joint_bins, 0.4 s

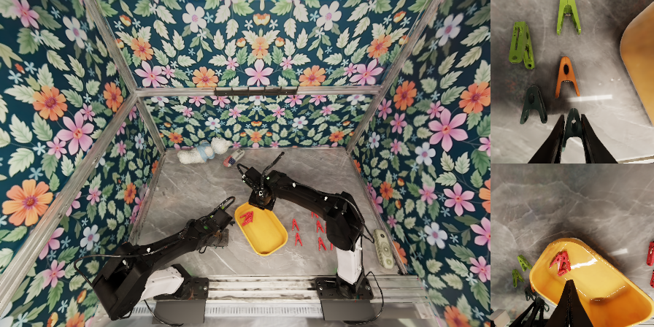R joints 47 115 95 -60 4 68, 299 2 112, 17 9 -98, -35 -92 -15, 0. L joints -41 70 30 -34 -5 -37, 181 175 38, 26 -9 -96, -5 -100 8, 22. Camera -109 54 904, 63 1 -77, 0 -100 -1

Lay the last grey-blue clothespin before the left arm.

135 164 163 118 126 139 0 128 146 133 128 128 127 40
